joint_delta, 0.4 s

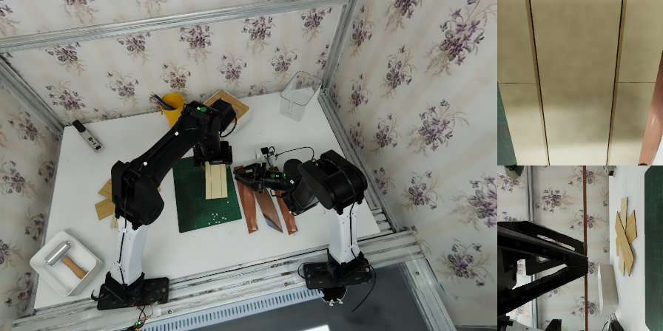R joints 22 119 32 86 -53 92, 313 -28 122, 26 97 -1, -2 0 -100, 27. L joints -37 129 124 -85 0 -37, 348 43 132, 0 0 -100, 1 -100 0, 66. Camera -96 -36 877, 50 -3 -86, -9 -100 -1

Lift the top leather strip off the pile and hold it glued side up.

R566514538477567501499 L500500500500500500496
